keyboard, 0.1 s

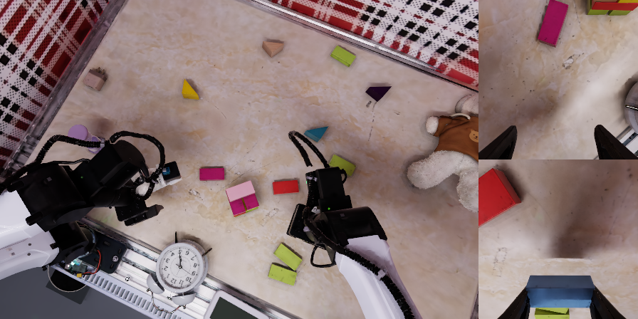R 160 710 12, -1 100 1, 93 1 -36, 57. L -184 679 91, 34 93 12, 34 0 -94, 78. Camera 766, 1 97 23, 100 -1 0

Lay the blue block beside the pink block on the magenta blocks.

R> a13 r5 w5 q4 x6
